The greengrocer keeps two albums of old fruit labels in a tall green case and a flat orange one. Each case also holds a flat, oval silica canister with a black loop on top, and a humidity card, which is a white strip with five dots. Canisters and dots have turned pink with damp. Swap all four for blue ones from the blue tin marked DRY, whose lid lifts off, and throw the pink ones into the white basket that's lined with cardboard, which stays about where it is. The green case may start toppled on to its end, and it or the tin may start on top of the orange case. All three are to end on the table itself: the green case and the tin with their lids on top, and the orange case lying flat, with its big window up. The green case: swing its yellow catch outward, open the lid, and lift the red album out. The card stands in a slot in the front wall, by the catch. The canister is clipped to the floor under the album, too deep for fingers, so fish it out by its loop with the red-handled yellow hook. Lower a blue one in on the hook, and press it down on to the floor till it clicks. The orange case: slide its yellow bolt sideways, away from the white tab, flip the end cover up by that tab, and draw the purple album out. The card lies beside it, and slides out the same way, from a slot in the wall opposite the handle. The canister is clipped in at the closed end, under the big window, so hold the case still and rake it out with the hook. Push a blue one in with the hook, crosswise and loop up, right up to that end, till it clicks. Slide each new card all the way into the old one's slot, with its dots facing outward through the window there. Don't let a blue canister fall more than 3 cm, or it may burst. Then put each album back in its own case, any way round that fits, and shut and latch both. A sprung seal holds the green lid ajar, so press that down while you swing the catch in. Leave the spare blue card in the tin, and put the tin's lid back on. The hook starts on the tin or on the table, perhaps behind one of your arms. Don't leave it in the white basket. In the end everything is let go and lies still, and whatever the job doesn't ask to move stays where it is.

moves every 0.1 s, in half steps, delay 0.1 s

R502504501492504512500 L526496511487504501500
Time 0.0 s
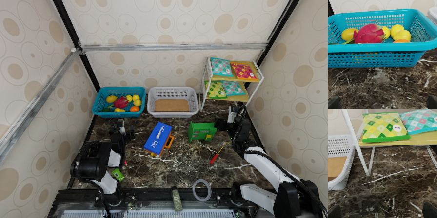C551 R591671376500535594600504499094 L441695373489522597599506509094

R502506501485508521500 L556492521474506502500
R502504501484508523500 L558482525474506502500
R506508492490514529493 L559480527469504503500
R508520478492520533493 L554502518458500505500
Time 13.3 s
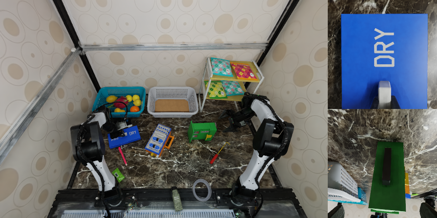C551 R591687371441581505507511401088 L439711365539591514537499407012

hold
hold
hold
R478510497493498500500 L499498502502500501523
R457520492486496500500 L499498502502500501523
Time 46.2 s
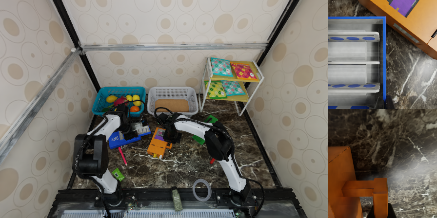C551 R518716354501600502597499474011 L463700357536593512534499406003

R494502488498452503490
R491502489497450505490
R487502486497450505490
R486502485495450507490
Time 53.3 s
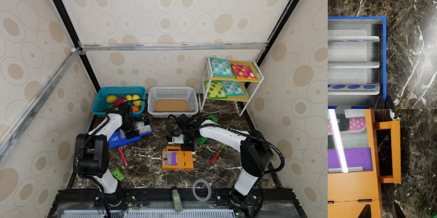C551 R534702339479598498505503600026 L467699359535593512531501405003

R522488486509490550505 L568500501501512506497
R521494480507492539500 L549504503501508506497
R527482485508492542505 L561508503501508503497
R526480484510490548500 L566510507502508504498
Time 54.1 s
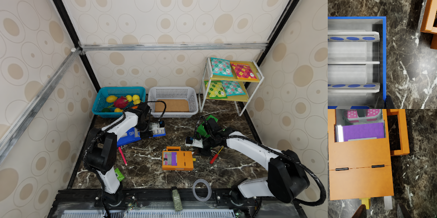C551 R548700333446584501505502600038 L487700358533594506519499402003

R535486471506488543500 L563522514507506497497
R536484462506484548500 L569524516507506497497
R531490463503486538500 L556518517507506497497
R518496459503484538500 L556524517506506495497
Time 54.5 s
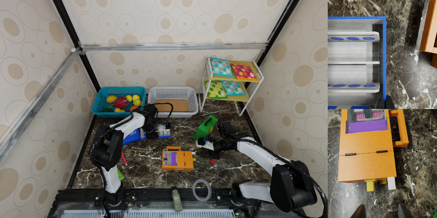C551 R557699331432573504507501600039 L495705358534594503515498401003

R501502457503482538500 L547526516506506495497
R505510457499486540500 L550528515506506495497
R502508465497488532500 L541520514506504495497
R492500473500490524500 L536516511507506493497
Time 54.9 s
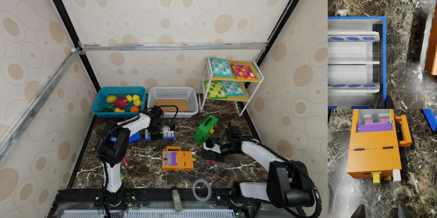C551 R561700328422563502503501600039 L501710359534594502512498401003

R487496476500492517500 L526514511506504492497
R489496478498494513500 L523518513506504492497
R492498480498496510500 L522522508503504492497
R494500481496498509500 L519520504502504494497
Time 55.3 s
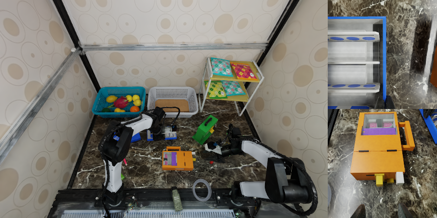C551 R560700327419559500499498600039 L504713360535594502511498401003

R494500484495498507500 L517518500502504494497
R497500491497500505500 L516518499503504495497
R498498496 L514522497503504495497
L513520495502504494497
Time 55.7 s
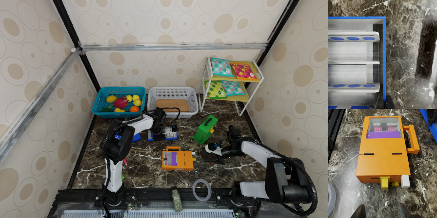C551 R559699325417556499498500600039 L505715361535593503511499401003

L511520491
L510516490
L510512490
L508512488
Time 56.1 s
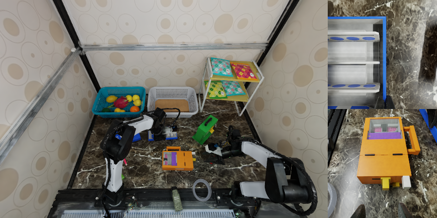C551 R559699325417555499498500600039 L505716362536593504511500401003

L507510490
L506504495
L505502496
hold
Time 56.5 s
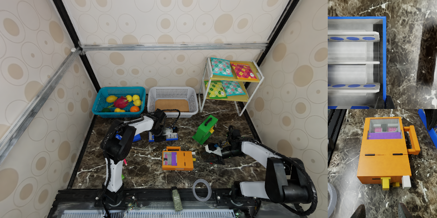C551 R559699325417555499498500600039 L506717361538593503510499401003

hold
hold
hold
R486522503 L499502502
R472542502501502498500 L499504502
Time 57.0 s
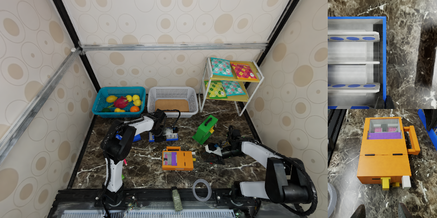C551 R559700325417555499499500600039 L506717360538592503509499400003

R465552508 L499504502
R464548517504504498500 L497504501
R474536531507508497500 L497504501499500502514
R478528531508506496500 L498502499499500502513
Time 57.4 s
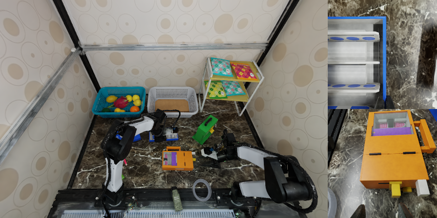C551 R554707322416555496498504600039 L506717361538592503509500400004

R482526529508506496500 L498502499499498502510
R485526526508504496500 L495504497
R485528521505504496500 L495504497
R484528520505504496500 L495504497
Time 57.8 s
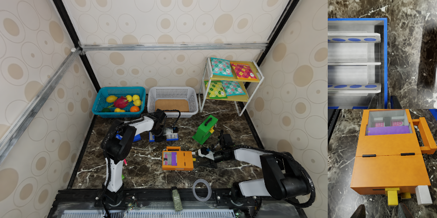C551 R552710323416554498499503600039 L507717361539592504509500400014

R489520519508504496500 L491488496
R494514520508504496500 L486474495
R498508520508504496500 L479460495
R497506518508502496500 L480446498
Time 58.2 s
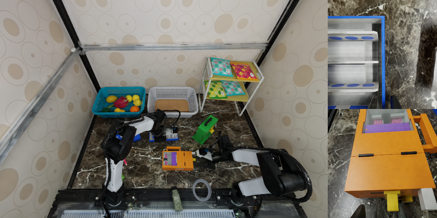C551 R550712324416554499500503600039 L506717360538593502509499400014

R498508506506500495500 L469424493503502495500
R498508496505500496500 L457406485506504492500
R499506487 L445414464506504487521
R499502487 L436438441504506488521
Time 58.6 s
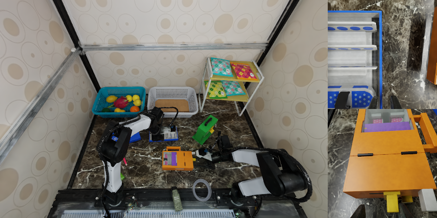C551 R550713323417555499500503600039 L502710359539592503509499400019

R498498492507502497500 L435466426498508489510
R498500492 L439478426498510489519
R498500489 L441476430499510487518
R497500491 L445472432502510487510
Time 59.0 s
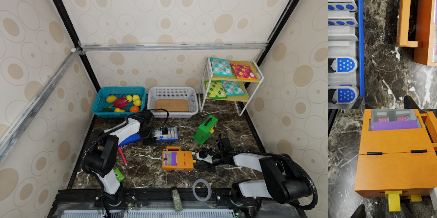C551 R550713320417555500501502600039 L492705349544590502507499400048

R498500496 L445468432503510485513
L446468431501510484513
R499500504 L448472430500510486506
R498500503 L467478446498510489500
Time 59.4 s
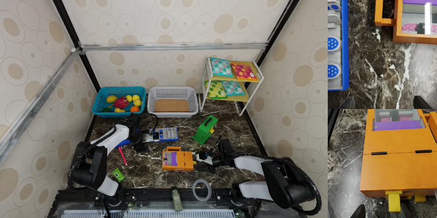C551 R550713319417556500501502600039 L482701341549587503505500400065

R498500503 L474482450497510491500
R499500504 L477486452497510491500
R499500504 L473488452497506491500
L477486455497506491500
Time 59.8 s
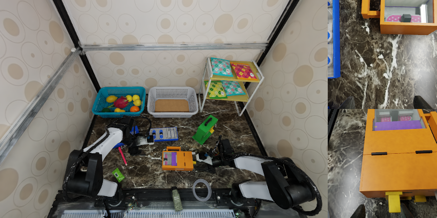C551 R550713319417556500501501600039 L477700335552585502503500400065

L484486460497506491500
L488488465496506492500
L488490465496506492500
L489490466497504493500
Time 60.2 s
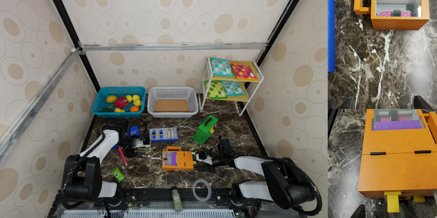C551 R550713319417556501501500600039 L474699332555584501501501400065

L489490466497504493500
L491490467496504495500
L497490473496502495500
L499494477495502494500
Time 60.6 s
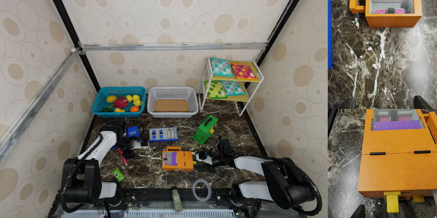C551 R550713319417556501501500600039 L472698330556583501500501400065

L500494478496502495500
L501494481496500495500
L501494481495500497500
L501494481495500497500
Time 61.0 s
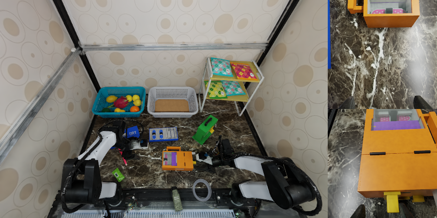C551 R550713319417556501501500600039 L472698330556583500499501400065

L501494484
L501496488
L502498494
hold
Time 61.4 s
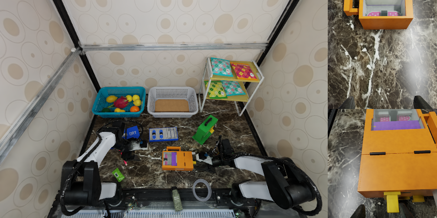C551 R550713319417556501501500600039 L472697328557582499499499400065

hold
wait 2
R514506515500500500495
R528512529500498500495
R525512551500498500479
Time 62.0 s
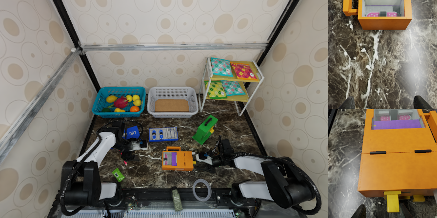C551 R551714320418557501502501600036 L472697327557582498499499400065

R511502558502494504482
R498494545505492506490
R495494535503494507482
R495494528500496507483
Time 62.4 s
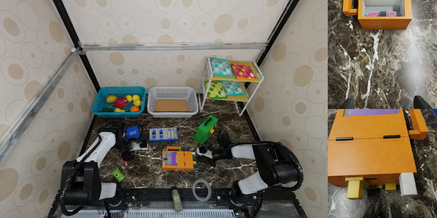C551 R553716329419559502502500600011 L472697327557582498499499400065

R495494528498496506500
R495494525500498507500
R495492521497498508500
R496494512497498508500
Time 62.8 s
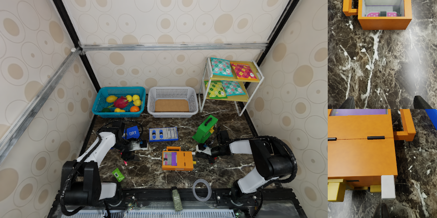C551 R553717333419559501501499600000 L472697327557582498499499400065

R490492510497498508500
R485492504498498506500
R480492501500498507500
R481494504500498507500
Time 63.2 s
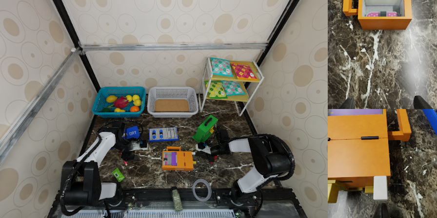C551 R552717335419559501501499600000 L472697327557582498499499400065

R486494503498500506500
R493496500495500507500
R495498497494500505500
R495498497495500504500
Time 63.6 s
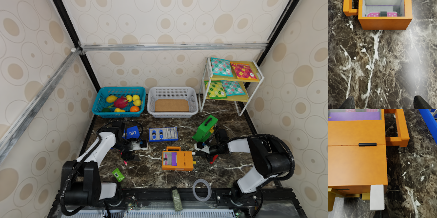C551 R551716336419558502501498600000 L472697327557582499499499400065

R495498497497500505500
R495496497497498505500
R497498498
R497498498
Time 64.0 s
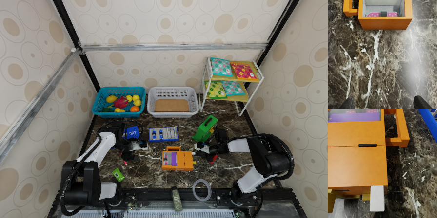C551 R550717336418557501501500600000 L472697328557582499499499400065

hold
R499496502
R501496503
hold
